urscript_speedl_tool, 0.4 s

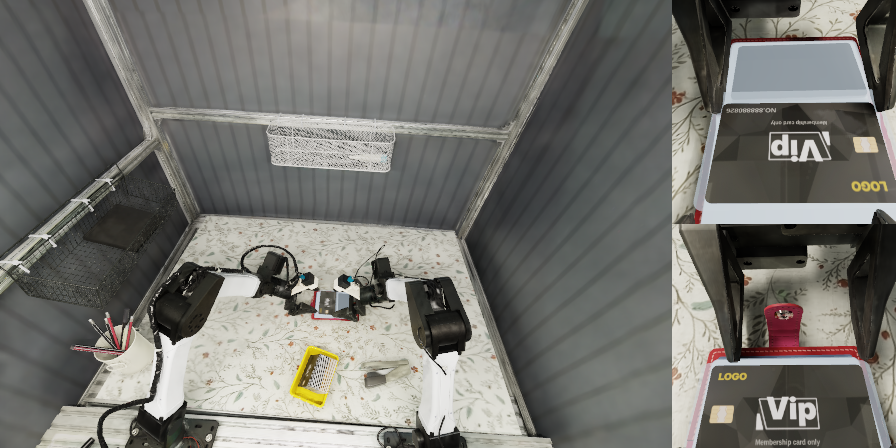R 27 813 445, -88 47 4, 5 1 100, 84. L -50 821 457, 87 50 -3, -4 1 -100, 78. Camera 843, 2 71 70, 100 -3 0

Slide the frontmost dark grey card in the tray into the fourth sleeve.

speedl(in_tool([0.001, -0.001, 0.007, 0.01, -0.01, 0.00]), a=5) # right
rq_move(37) # right
speedl(in_tool([0.001, -0.002, -0.004, 0.01, 0.00, 0.01]), a=5) # left
rq_move(21) # left
